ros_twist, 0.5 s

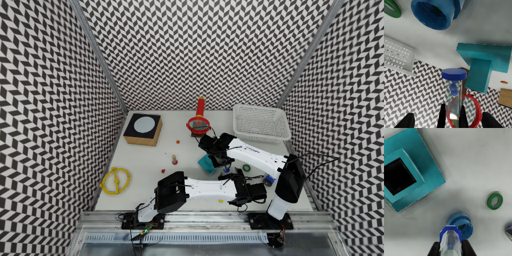R 248 -92 134, 24 -24 -94, 23 -93 30, 22. L 191 -113 134, 80 -1 -60, -23 92 -33, 68. Camera -118 68 881, 62 0 -79, 0 -100 0

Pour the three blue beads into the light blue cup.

right_twist: {linear: {x: 0.000, y: 0.000, z: 0.000}, angular: {x: 0.00, y: 0.00, z: 0.00}}
right_gripper: {position: 0.000}
left_twist: {linear: {x: 0.052, y: 0.007, z: -0.047}, angular: {x: 0.03, y: 0.02, z: 0.00}}
left_gripper: {position: 0.068}
